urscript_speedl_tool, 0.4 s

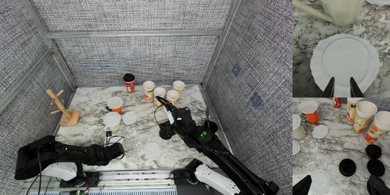R 104 640 389, -33 65 68, 90 -1 44, 93. L -233 859 346, -6 76 65, 100 4 4, 25. Camera 874, -1 75 66, 100 2 0

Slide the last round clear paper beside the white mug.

speedl(in_tool([0.000, 0.000, 0.000, 0.00, 0.00, 0.00]), a=5) # right
rq_move(0) # right
speedl(in_tool([0.000, 0.000, 0.000, 0.01, 0.01, 0.00]), a=5) # left
rq_move(185) # left
